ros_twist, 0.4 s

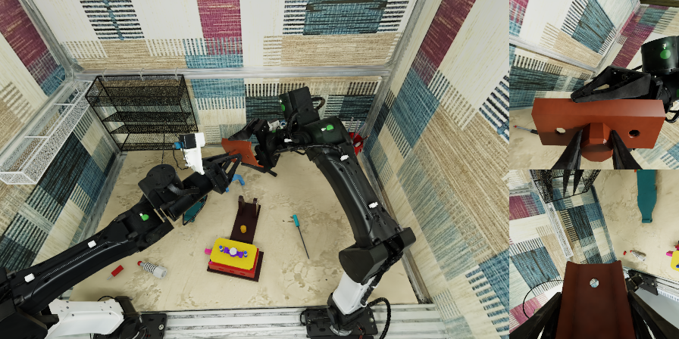R 326 -32 412, 21 86 -47, -34 -39 -86, 72. L 296 -17 418, 69 -72 5, -64 -58 50, 30. Camera -122 -65 881, 63 0 -77, -3 -100 -2

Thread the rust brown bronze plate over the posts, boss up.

right_twist: {linear: {x: 0.001, y: 0.000, z: 0.000}, angular: {x: 0.00, y: 0.01, z: 0.00}}
right_gripper: {position: 0.087}
left_twist: {linear: {x: 0.000, y: -0.001, z: -0.001}, angular: {x: 0.00, y: 0.00, z: -0.01}}
left_gripper: {position: 0.000}
